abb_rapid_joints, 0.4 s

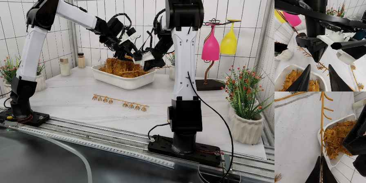R joints 21 110 86 -39 -28 -112, 401 -65 124, 20 58 -79, 57 59 58, 3. L joints -25 114 90 -28 51 56, 383 -21 176, 1 -86 -50, -98 9 -17, 41. Camera -503 -342 385, 87 31 -37, 34 -94 -1
T_ROB_R: MoveAbsJ [20.6,110.0,86.1,-38.7,-28.4,-111.7], vmax, fine, tool0;
T_ROB_R: g_MoveTo 3.3;
T_ROB_L: MoveAbsJ [-24.6,113.6,90.5,-28.5,50.6,55.6], vmax, fine, tool0;
T_ROB_L: g_MoveTo 41.1;

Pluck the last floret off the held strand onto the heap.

T_ROB_R: g_MoveTo 0.0;
T_ROB_L: MoveAbsJ [-25.1,116.3,90.8,-27.3,50.8,55.1], vmax, fine, tool0;
T_ROB_L: g_MoveTo 41.6;
